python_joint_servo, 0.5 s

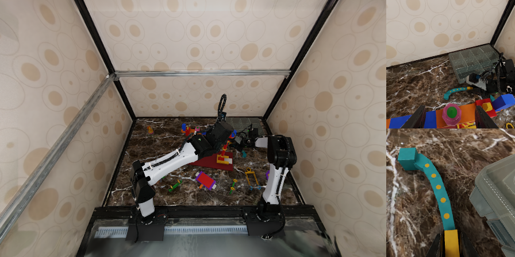R joints -4 123 69 -7 -42 -55, 458 -231 16, 41 64 -65, 86 -51 5, 18. L joints -59 101 103 -34 -36 -19, 332 -76 347, 84 -32 -43, -35 -94 0, 53. Camera -126 71 897, 65 -2 -76, -2 -100 0
right.servo_j([-0.062, 2.143, 1.196, -0.122, -0.732, -0.953])
right.gripper.move(0.018)
left.servo_j([-1.031, 1.755, 1.798, -0.586, -0.622, -0.337])
left.gripper.move(0.053)

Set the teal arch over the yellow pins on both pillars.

right.servo_j([-0.062, 2.139, 1.183, -0.110, -0.733, -0.950])
right.gripper.move(0.000)
left.gripper.move(0.054)
